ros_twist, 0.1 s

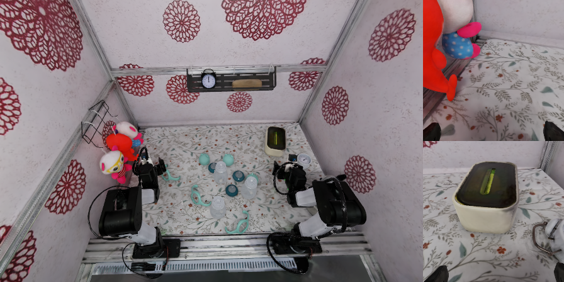R 365 -337 88, 95 -12 -31, -11 -99 2, 94. L 387 382 113, 91 30 -30, 31 -95 0, 94. Camera -138 54 895, 64 0 -76, -3 -100 -2

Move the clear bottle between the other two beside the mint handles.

right_twist: {linear: {x: -0.005, y: 0.026, z: 0.027}, angular: {x: 0.09, y: 0.08, z: 0.01}}
right_gripper: {position: 0.094}
left_twist: {linear: {x: -0.010, y: -0.059, z: 0.039}, angular: {x: -0.02, y: 0.07, z: -0.17}}
left_gripper: {position: 0.094}
